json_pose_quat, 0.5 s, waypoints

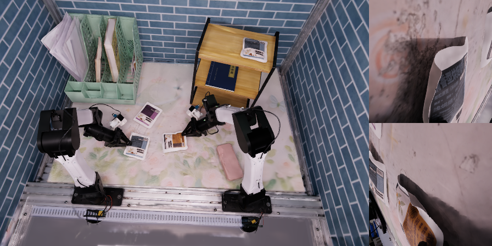R 295 -38 24, -19 78 -60, 12 -58 -80, 10. L 233 216 20, -5 -77 -63, -5 -63 77, 7. Camera -164 -33 959, 48 0 -87, 4 -100 3
{"right": {"position": [0.295, -0.038, 0.024], "rotation": [0.445, -0.888, -0.100, 0.060], "gripper": 0.010}, "left": {"position": [0.233, 0.216, 0.020], "rotation": [0.427, 0.904, -0.032, -0.015], "gripper": 0.007}}

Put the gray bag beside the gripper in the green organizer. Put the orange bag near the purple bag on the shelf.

{"right": {"position": [0.294, -0.046, 0.077], "rotation": [0.441, -0.888, -0.133, -0.018], "gripper": 0.000}, "left": {"position": [0.228, 0.220, 0.079], "rotation": [0.403, 0.911, -0.070, 0.062], "gripper": 0.000}}
